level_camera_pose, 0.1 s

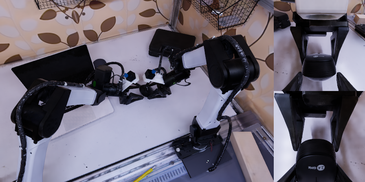R 55 666 445, -77 62 -13, -16 1 99, 58. L 10 658 436, 93 34 14, 16 -2 -99, 56. Camera 715, 0 83 56, 100 0 0
R514666361423562487484501599058 L503664359593534514516498401056

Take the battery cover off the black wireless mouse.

R514666361423562487484501599017 L504664359593535515517498401056
